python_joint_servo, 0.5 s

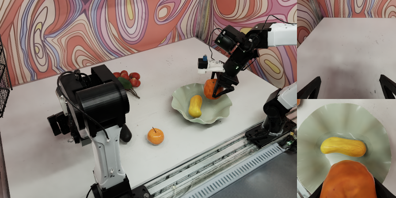R joints 24 61 44 -52 -12 -30, 195 -182 111, 23 33 -92, 83 -56 1, 69. L joints -1 88 19 44 -11 -3, 375 330 70, 89 18 -42, 19 -98 -3, 95. Camera -301 385 659, 66 -38 -64, -50 -87 1
right.servo_j([0.419, 1.061, 0.766, -0.910, -0.202, -0.529])
right.gripper.move(0.069)
left.servo_j([-0.019, 1.542, 0.339, 0.771, -0.194, -0.060])
left.gripper.move(0.095)

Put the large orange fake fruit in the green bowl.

right.servo_j([0.454, 1.027, 0.617, -0.760, -0.222, -0.524])
right.gripper.move(0.064)
